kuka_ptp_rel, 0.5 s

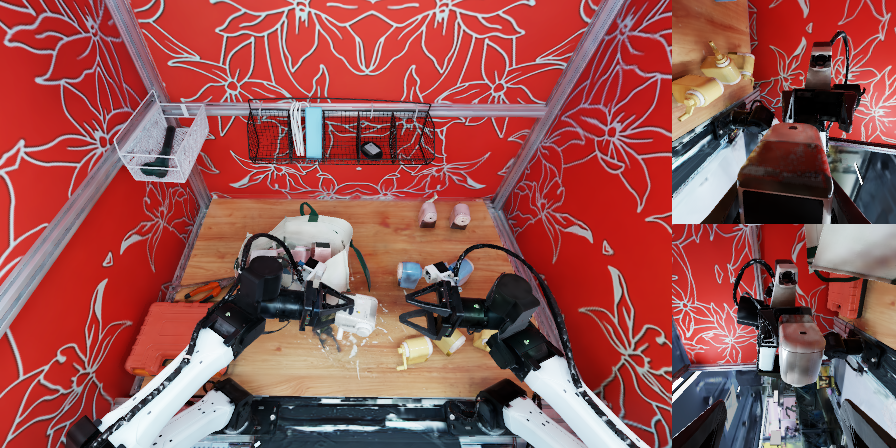R joints 23 40 30 6 -62 89, 143 -81 299, 8 100 -2, -3 -2 -100, 81. L joints -30 51 40 -11 56 -73, 151 48 279, 1 -98 -20, 3 -20 98, 53. Camera -135 67 880, 65 0 -76, 0 -100 0

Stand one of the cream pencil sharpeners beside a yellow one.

R: PTP_REL {A1 0.00, A2 0.00, A3 -0.02, A4 -0.22, A5 0.00, A6 0.00}
R: GRIP(81.7)
L: PTP_REL {A1 0.05, A2 -0.20, A3 -0.46, A4 1.02, A5 0.00, A6 -0.69}
L: GRIP(12.5)
